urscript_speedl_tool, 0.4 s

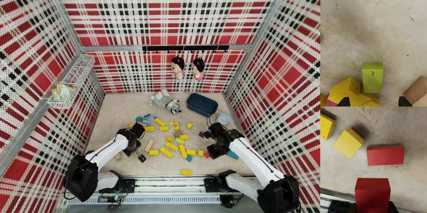R 313 790 269, 0 100 1, 94 -1 35, 28. L -187 824 314, -15 98 14, -69 0 -73, 51. Camera 888, 0 78 63, 100 1 0

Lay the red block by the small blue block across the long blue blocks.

speedl(in_tool([0.041, 0.247, 0.011, -0.03, 0.02, 1.47]), a=5) # right
rq_move(207) # right
speedl(in_tool([0.000, 0.000, 0.000, 0.00, 0.00, 0.00]), a=5) # left
rq_move(111) # left
